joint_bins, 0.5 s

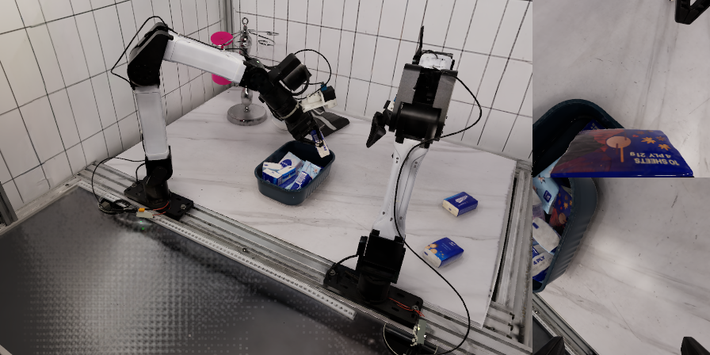R joints 6 114 104 -88 -25 -26, 338 -192 152, -17 40 -90, 48 -76 -44, 77. L joints -47 91 68 -25 6 2, 284 -24 162, 37 -56 -74, -79 -61 7, 63. Camera -589 -391 718, 69 41 -59, 52 -86 1

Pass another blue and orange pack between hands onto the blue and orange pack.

137 107 100 137 88 159 216 129 121 113 149 158 157 162
